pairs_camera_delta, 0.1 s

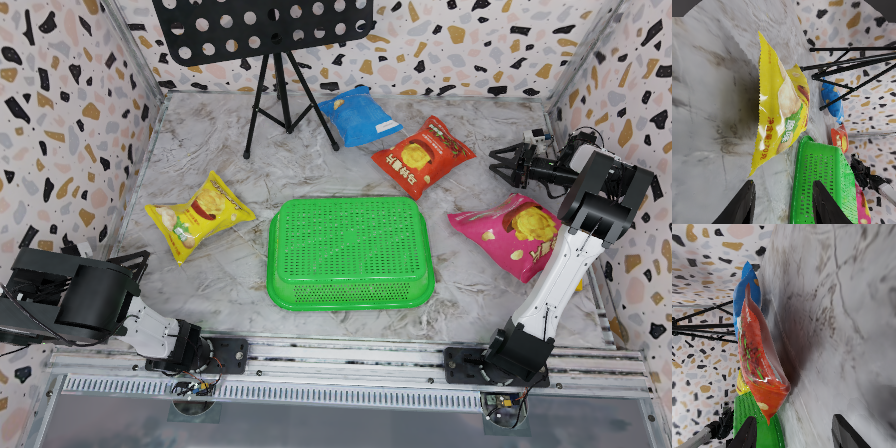R 401 -159 995, -83 -27 49, 32 50 81, 48. L -393 76 797, 38 -58 72, 47 -56 -69, 42. Camera 851, 0 -48 -88

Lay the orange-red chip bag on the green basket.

R: position x=-2 y=-1 z=+0 rotation rx=+1.1 ry=-0.8 rz=+0.2 grip=+1 | L: position x=+0 y=+0 z=+0 rotation rx=+0.0 ry=-0.1 rz=+0.1 grip=-1
